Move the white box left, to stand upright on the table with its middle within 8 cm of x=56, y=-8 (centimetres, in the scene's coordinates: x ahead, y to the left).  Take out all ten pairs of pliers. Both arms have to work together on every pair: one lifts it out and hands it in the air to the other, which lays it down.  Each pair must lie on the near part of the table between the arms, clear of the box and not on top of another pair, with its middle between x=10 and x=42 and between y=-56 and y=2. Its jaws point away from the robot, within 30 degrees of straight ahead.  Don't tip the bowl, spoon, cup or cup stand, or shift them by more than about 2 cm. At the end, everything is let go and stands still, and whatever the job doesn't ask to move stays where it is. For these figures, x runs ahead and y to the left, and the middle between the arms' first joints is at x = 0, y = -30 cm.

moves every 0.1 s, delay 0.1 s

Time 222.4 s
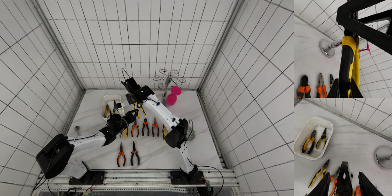C550 R480660385476576560589493545049 L486671366560515579552418476016

hold
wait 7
R500498500501500500460
R500499500501500500460
R500499500500500500469
R500499500500500500476
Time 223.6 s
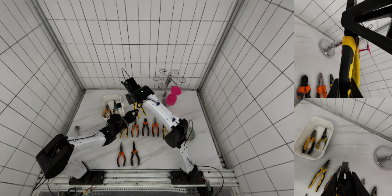C550 R480659385476576560589493545025 L486671366560515579552418476016

R500499500500500500476
R500499500501500500476
hold
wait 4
R501498500
R502497500 L500497500
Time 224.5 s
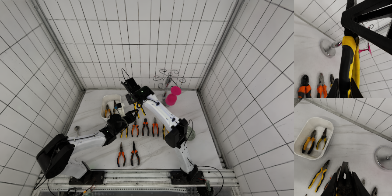C550 R480660385476576560589493545025 L486672366559516579552418477016

R502496500 L500497499
R502496500 L501497499
R501496499 L501497499
R501497499 L500497500
R501497500 L500497500
R502497500 L500497500
R502497500 L501497499501500500516
R501497499 L501497499501500500516
R501497499 L500497499500500500514
R500496499 L498505499
